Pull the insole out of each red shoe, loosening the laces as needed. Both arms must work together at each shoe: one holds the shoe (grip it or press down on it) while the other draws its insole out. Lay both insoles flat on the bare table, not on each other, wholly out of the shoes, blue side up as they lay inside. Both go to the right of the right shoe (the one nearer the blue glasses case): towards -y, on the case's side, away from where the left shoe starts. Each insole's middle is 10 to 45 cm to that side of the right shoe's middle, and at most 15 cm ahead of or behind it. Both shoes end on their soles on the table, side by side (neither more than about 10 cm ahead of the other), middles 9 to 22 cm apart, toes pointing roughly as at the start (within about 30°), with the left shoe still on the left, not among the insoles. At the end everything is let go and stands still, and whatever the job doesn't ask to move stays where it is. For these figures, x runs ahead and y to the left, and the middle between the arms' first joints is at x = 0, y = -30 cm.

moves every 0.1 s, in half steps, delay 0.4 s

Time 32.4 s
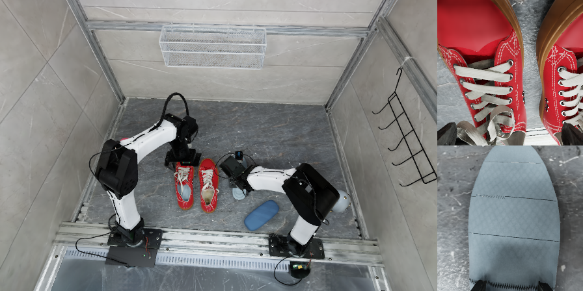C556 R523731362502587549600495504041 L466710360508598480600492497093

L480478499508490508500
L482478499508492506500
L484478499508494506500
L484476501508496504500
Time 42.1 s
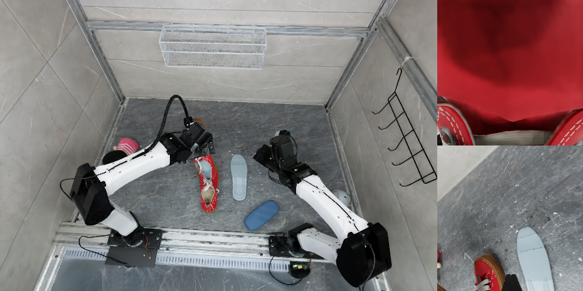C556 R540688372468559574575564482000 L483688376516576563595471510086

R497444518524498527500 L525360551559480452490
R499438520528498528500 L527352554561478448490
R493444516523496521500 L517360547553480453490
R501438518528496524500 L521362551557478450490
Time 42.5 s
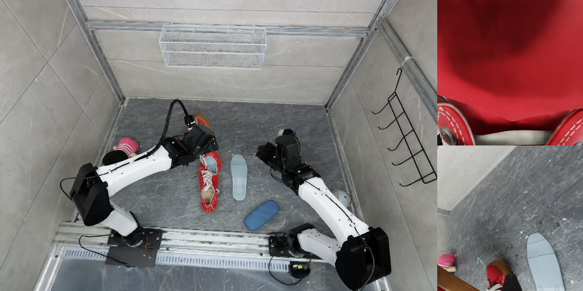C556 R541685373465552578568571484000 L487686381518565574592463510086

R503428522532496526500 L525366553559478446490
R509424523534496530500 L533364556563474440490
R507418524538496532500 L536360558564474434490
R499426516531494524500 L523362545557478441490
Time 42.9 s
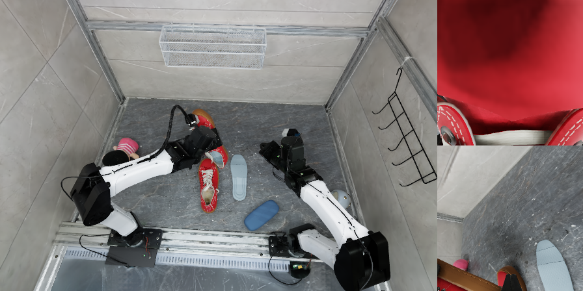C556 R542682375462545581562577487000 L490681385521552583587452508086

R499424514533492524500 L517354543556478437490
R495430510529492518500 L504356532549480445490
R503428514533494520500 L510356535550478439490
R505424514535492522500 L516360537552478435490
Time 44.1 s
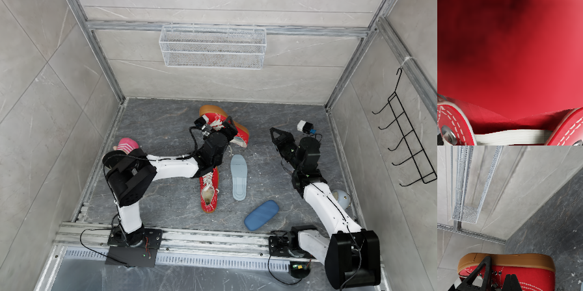C556 R550668383458509590539592508000 L504678400516511598564423498086

R517432517537492512500 L520362529550486425490
R517426515541492514500 L522388529546486425490
R509424515541490512500 L518402525544488425490
R505424514541490510500 L513398523543488423490
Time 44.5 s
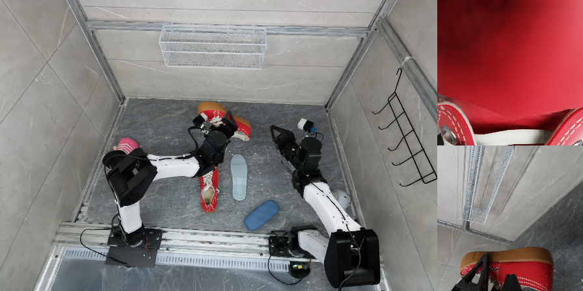C556 R551664384457503590536592514000 L505670402512500599554416494086

R497426514539490508500 L511392519543490421490
R491426517537492508500 L509392517543490421490
R481426521532494506500 L509398515541492423490
R475426526530494504500 L509410515540492425490
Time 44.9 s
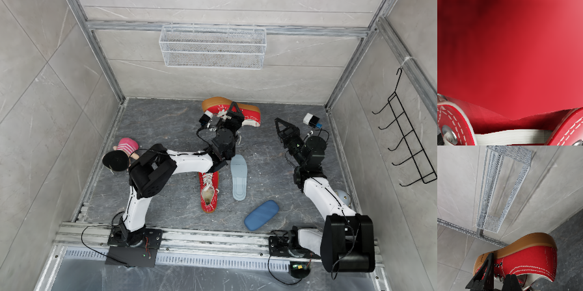C556 R554660389456489589530592526000 L512667409503485599534407485086

R467436526524496503500 L509420512536494432490
R467448524520498501500 L507426510534496438490
R471458520516500501500 L502432504531498448490
R483462513514502499500 L496436496526500460490
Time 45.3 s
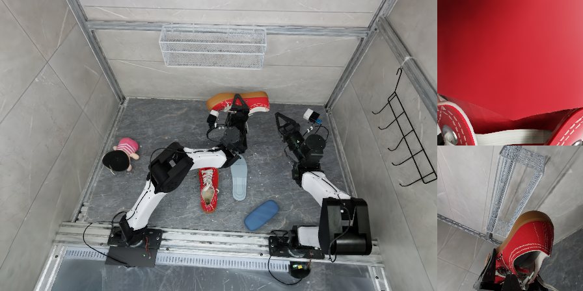C556 R553656393455480587526590534000 L517662414490473596508404473086

R487464513514502499500 L489442491520502473490
R489464513514502497500 L489444489517504481490
R485466515514500497500 L491444488517504485490
R483468515514500497500 L493444488517506487490
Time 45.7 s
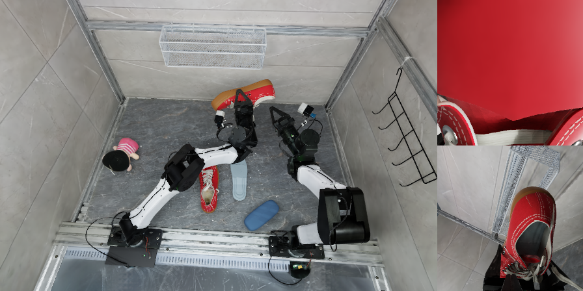C556 R548654397453478586524590537000 L520659418479467592489407464086

R483468513512500497500 L495444488517506487490
R483468511514500497500 L495452490515506491490
R486468507514500497500 L500460492512506493490
R490472507512500497500 L504470494508506500490
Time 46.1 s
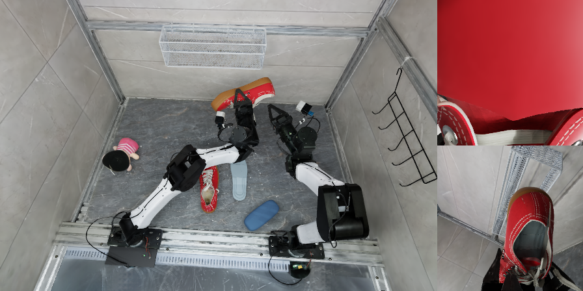C556 R547653399454477586525590537000 L519658417476467591486408463086

R494470502512500499500 L504476498506504502490
R496468502512500499500 L502480498
R494468500512500499500 L500482498
R494468500512500499500 L498488498
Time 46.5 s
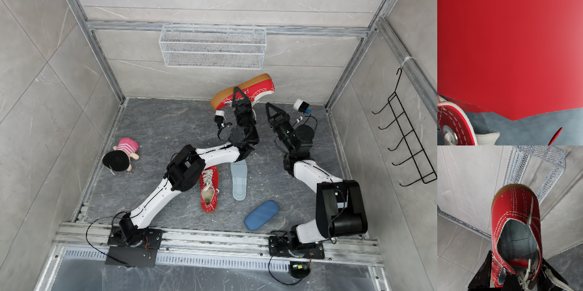C556 R545653400454477586525589537000 L519655417476464590481411459086

R494472500512500497500 L496490498
R498484500508500498500 L496490498
R500494500 L496490498
L496490498
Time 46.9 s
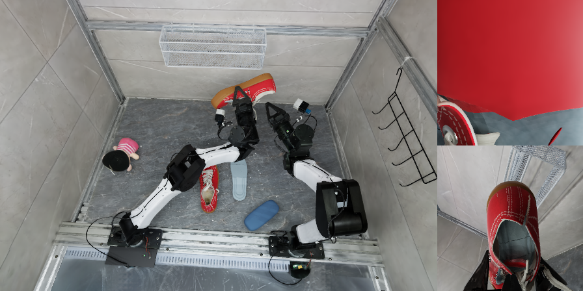C556 R545652400454475585525589539000 L519654416478462590481411458086

L496492498
L496490498
L496492498
L496494500
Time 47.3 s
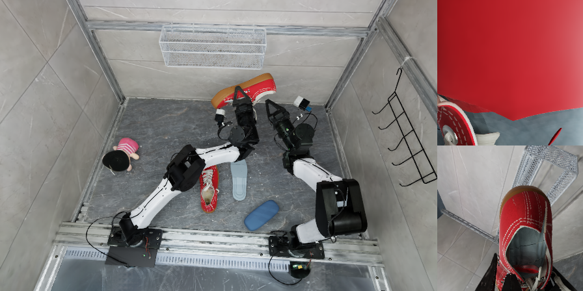C556 R544649400454473584526587542000 L519654416478462590481411458086

hold
L500504502
L500506502
L500506502
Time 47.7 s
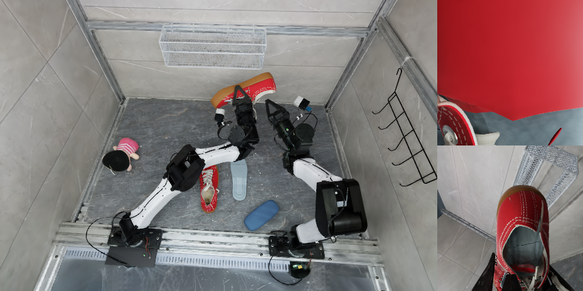C556 R544649400454473584526587542000 L519652416477462589481412457086

R494498508498498504500 L500506502
R489496517496494508500 L500506502
R487498523496494508500 L500506502
R487502523498496506500 L500506502
R489504519 L500506502
R491502519 L500506502
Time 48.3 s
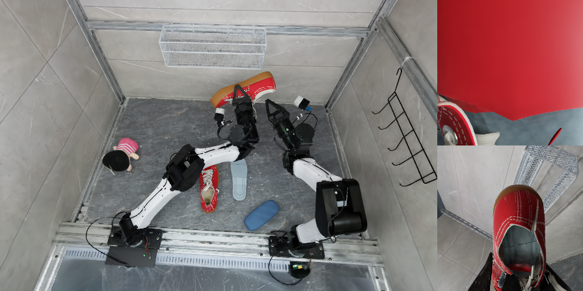C556 R544649402454473584525587542000 L519652416477462589481412457086

R493500518 L500504502
R493498518 L500504502
R491500519 L500504502
R491502521 L500504500
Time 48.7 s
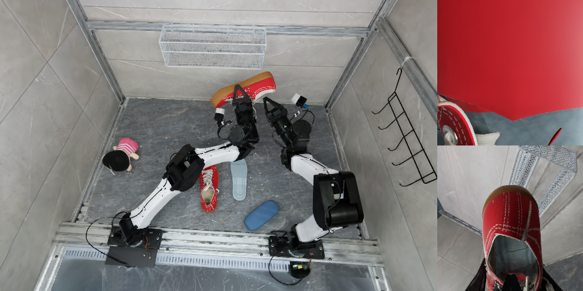C556 R543651405453474584524588541000 L519652416477462590481412457086

R491504521 L500504500
R493506520
R491498517504496504500
R485488515508496506500
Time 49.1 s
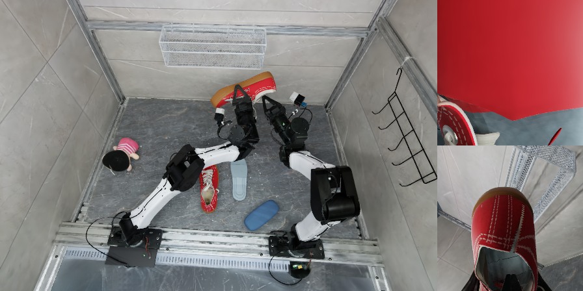C556 R542652409453473584524588541000 L519652416477462590481411458086

R480474503514492507500
R478464493521490509500
R479460485525488509500
R479456481527488508500
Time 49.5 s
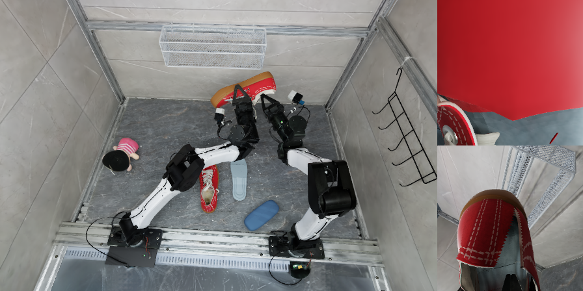C556 R541653412453472583523587543000 L519652416477462590481411458086

R483464483520490507500
R487472485514492505500
R489480489508494506500
R489486491504494504500 L502504502
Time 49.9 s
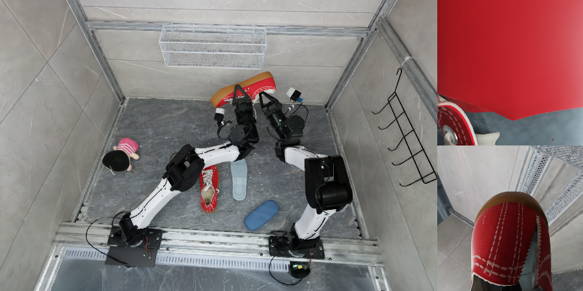C556 R539648412451462579519583552000 L519652416477462590481411458086

R490490495502494504500 L502504502
R492492494502494502500 L502504502
R492492496 L502504502
R494496496 L502504502
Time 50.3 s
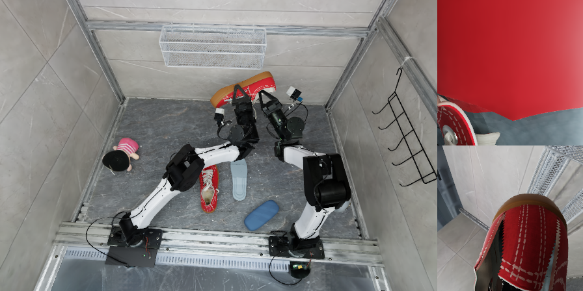C556 R539646411451458576518581556000 L519652416477462589481412457086

R494498498 L502504502
R496502498 L502504502
L502504502
L502504500
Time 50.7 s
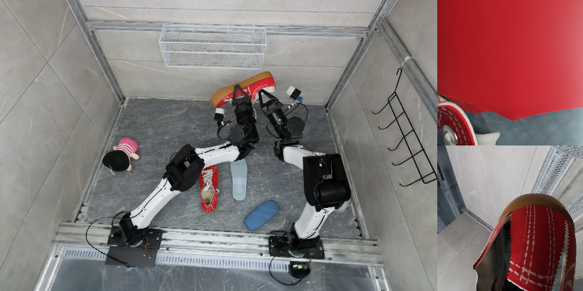C556 R538645411450456575516580557000 L519652416477462589481412457086

L502504500
L502504502
R492496504502500500500 L502504502
R487490511 L502504502
R485486519 L502504502
R488486527 L502506502
R494494528494506500500 L504506502
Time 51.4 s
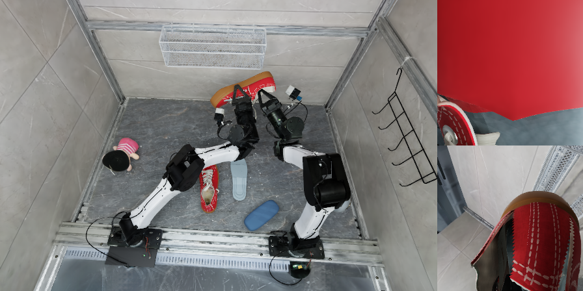C556 R537645410449456574515580558000 L519652416477462589481412457086

R498498526490508499500 L504508500
R503504520484510497500 L506508500
R507508518478514495500 L506508500
R511512513472516494500 L506506498
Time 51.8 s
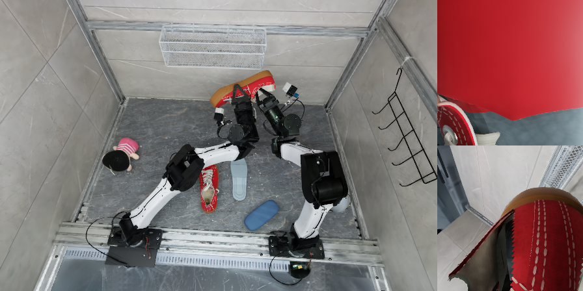C556 R534643413447456573514580559000 L518651416476462589480412457086

R513514509465518492500 L506504496
R516518507465518492500 L506504496
R518520505466518494500 L508502496
R518520499470514496500 L508502496
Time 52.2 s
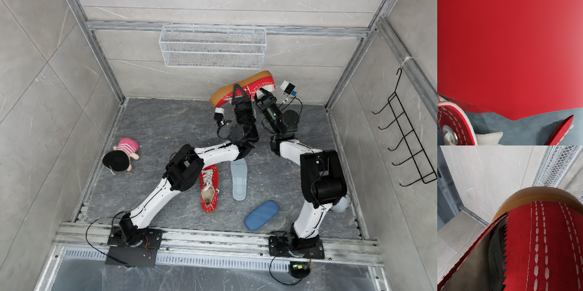C556 R533644415448462576517583553000 L518652417476463590481411458086

R520522495474512500500 L506502496
R521520485482508503500 L504502498
R525520476486506507500 L504502498
R530526470486506507500
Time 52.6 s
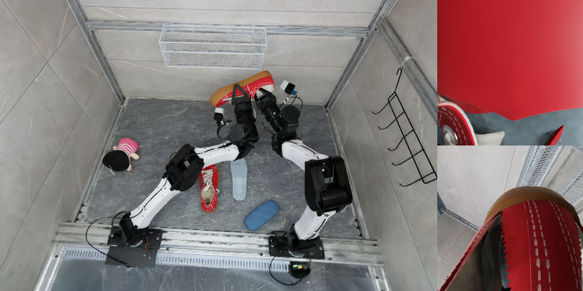C556 R534646415451473583524587543000 L518652417476463590482411458086

R532528466484506507500 L498498504
R529530474482506505500 L492496508
R521534483478504505500 L487496513
R513534491478502505500 L479498519
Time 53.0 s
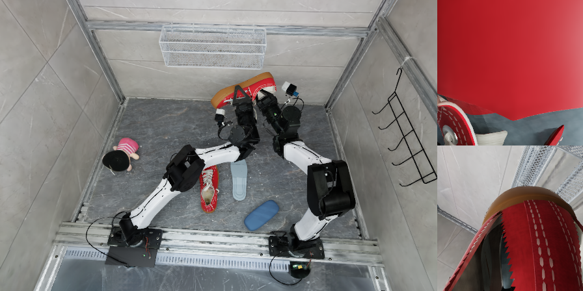C556 R536647413452474584527587542000 L520653415477463590481411459086

R510534497476500505500 L477498519
R508532500478500505528 L477498519
R504530504478500505528 L477498519
R503526510478500505527 L477498519
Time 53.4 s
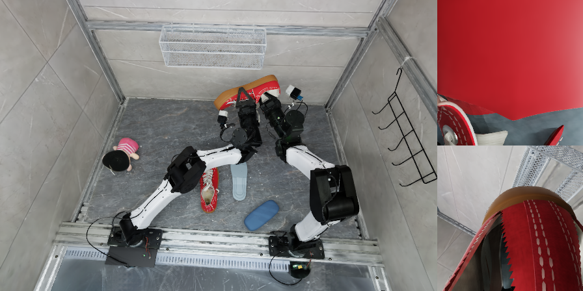C556 R538646411455474585527587541000 L523652413480462590480411458086

R499524516478500505527 L477498519
R495522524478500505527 L479498517
R496522528478500505527 L481498515
R500522526478502507527 L488498509
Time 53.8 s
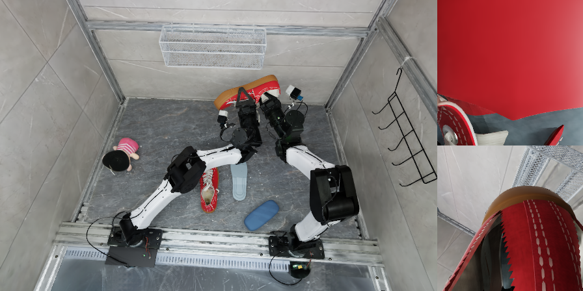C556 R538647411455474585528587541000 L522652413480462590480411458086

R505520524478504507520 L496498502
R507520524478504507520
R508520526478504507520 L504500496
R511522523479506509520 L508500494
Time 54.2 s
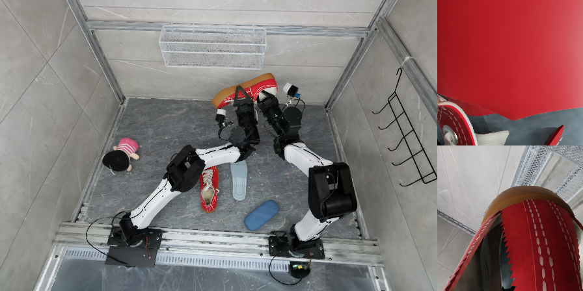C556 R535646414453476585528587541000 L520652416478462590481411458086

R515526521477506509520 L512502491
R519528519476508507520 L513502489
R519528519476508507496 L513502489
R519528519476508507500 L513502489
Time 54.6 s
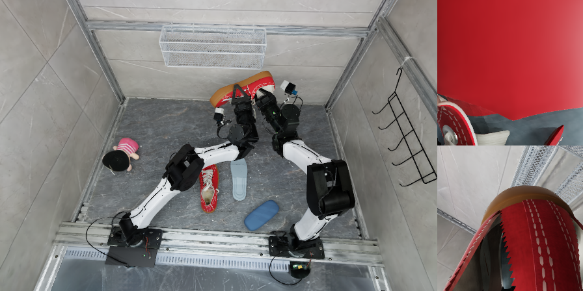C556 R533646415451476584528587541000 L518652417476462589481412457086

R521526519477508509500 L513502489
R521528519477510509500 L512502493
R521526517479510509500 L510502493
R521526519479510509500 L510502493
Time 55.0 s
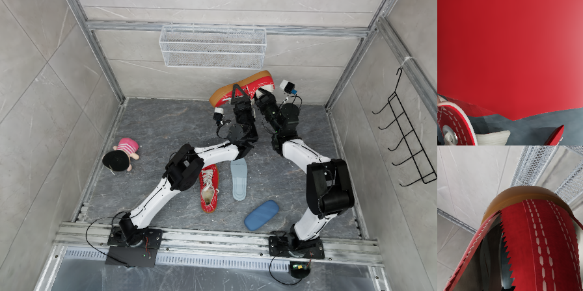C556 R533646416451476584528587541000 L518652417476462589481412457086

R521526517478510507500 L510502493
R519526517478508507500 L510500493
R517524515480508507500 L510500493
R515522513482508507500 L512498491
R515518511486508507500 L512496491
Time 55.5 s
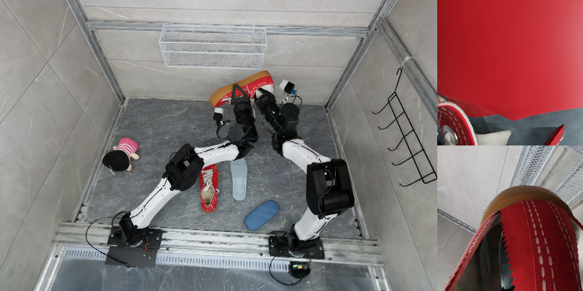C556 R533646416451477584528588540000 L517652417475463589482411458086

R515516509488508507500 L512496491504506498490
R514512507490508505500 L511494489506506498490
R512510507492508504500 L509492489506506496490
R512508505492508504500 L509490489508506496490
